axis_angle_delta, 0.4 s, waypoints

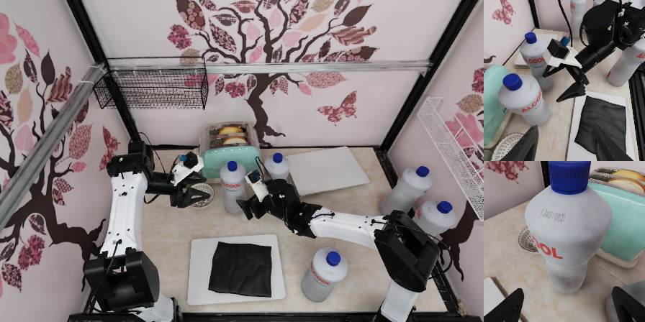R 370 76 176, 66 62 -44, 68 -73 0, 94. L 302 206 314, 22 -84 -49, -96 -26 1, 54. Camera -128 87 918, 66 1 -75, -1 -100 -2

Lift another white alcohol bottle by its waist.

right position: 3.6 3.4 -3.4; rotation: 0.65 -0.74 -0.19 9.9; gripper: 9.5
left position: 0.0 0.0 0.0; gripper: 5.4
